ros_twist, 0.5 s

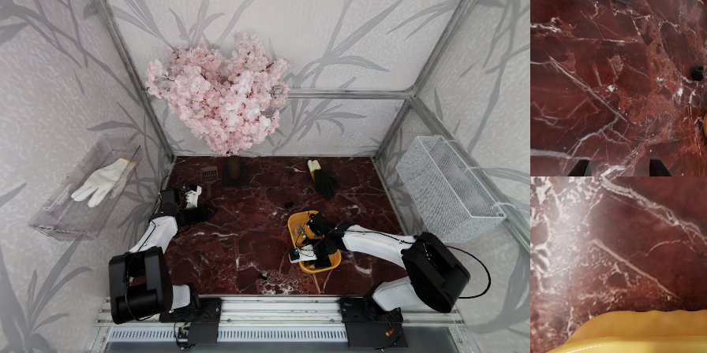R 156 -108 34, -9 36 -93, 98 19 -3, 15. L 324 267 124, 54 -54 -65, -10 -80 59, 33. Camera -115 61 880, 63 -1 -77, 0 -100 1

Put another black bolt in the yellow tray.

right_twist: {linear: {x: -0.001, y: 0.001, z: 0.078}, angular: {x: -0.02, y: 0.00, z: -0.02}}
right_gripper: {position: 0.027}
left_twist: {linear: {x: 0.000, y: 0.000, z: 0.000}, angular: {x: 0.00, y: 0.00, z: 0.00}}
left_gripper: {position: 0.034}
